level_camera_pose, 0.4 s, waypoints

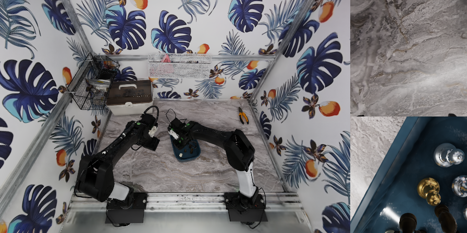R 29 822 427, -16 97 16, 73 1 68, 13. L -144 761 393, 7 98 18, 93 0 -36, 72. Camera 887, 0 78 62, 100 0 0
R507705357484597516573501568013 L464690348507598518593500464072

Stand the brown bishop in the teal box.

R508712356487598514573500568009
